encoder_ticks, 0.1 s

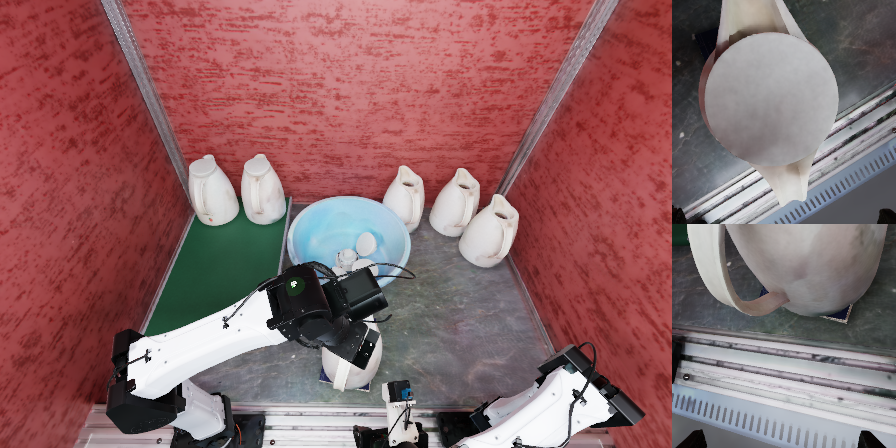R joints 118 85 71 -75 39 114, -22 -31 181, 56 31 -77, 14 -95 -27, 67. L joints -70 85 98 -84 -6 -39, 115 28 269, 20 -26 -94, -52 -84 12, 89. Camera -125 66 867, 67 -3 -74, -2 -100 3
3386,3015,2860,1189,2497,3350,67,1254,3014,3165,1088,1985,1605,89

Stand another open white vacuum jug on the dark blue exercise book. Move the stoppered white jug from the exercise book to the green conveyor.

3285,2910,2799,1114,2477,3166,69,1155,2907,2986,1236,1871,1498,90
